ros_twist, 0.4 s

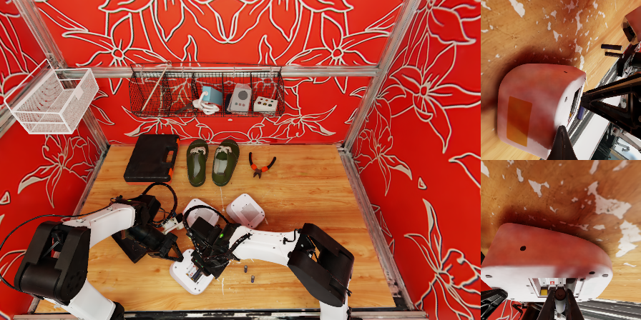R 163 77 53, -5 43 -90, -56 -76 -33, 9. L 192 146 67, -27 -66 -70, -25 -66 71, 0. Camera -110 -45 873, 67 0 -75, 0 -100 0

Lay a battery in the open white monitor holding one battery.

right_twist: {linear: {x: 0.002, y: 0.004, z: -0.012}, angular: {x: 0.00, y: 0.00, z: 0.00}}
right_gripper: {position: 0.000}
left_twist: {linear: {x: 0.000, y: 0.000, z: 0.000}, angular: {x: 0.00, y: 0.00, z: 0.00}}
left_gripper: {position: 0.000}
